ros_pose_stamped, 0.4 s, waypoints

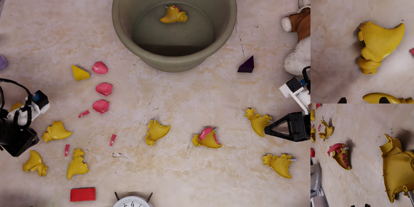R 255 -250 59, 4 83 -55, 29 -54 -79, 11. L 236 352 60, 19 -14 -97, -63 -78 -1, 34. Camera -7 -1 850, 39 4 -92, 2 -100 -4
right_pose: {position: {x: 0.2555, y: -0.2502, z: 0.0591}, orientation: {x: -0.873, y: -0.118, z: -0.087, w: 0.465}}
right_gripper: {position: 0.0109}
left_pose: {position: {x: 0.2355, y: 0.3518, z: 0.0601}, orientation: {x: 0.936, y: -0.332, z: 0.113, w: 0.032}}
left_gripper: {position: 0.0344}

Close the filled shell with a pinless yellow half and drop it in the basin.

right_pose: {position: {x: 0.2554, y: -0.2502, z: 0.0590}, orientation: {x: -0.872, y: -0.118, z: -0.087, w: 0.466}}
right_gripper: {position: 0.0104}
left_pose: {position: {x: 0.2331, y: 0.3439, z: 0.0534}, orientation: {x: 0.928, y: -0.351, z: 0.113, w: 0.052}}
left_gripper: {position: 0.0349}
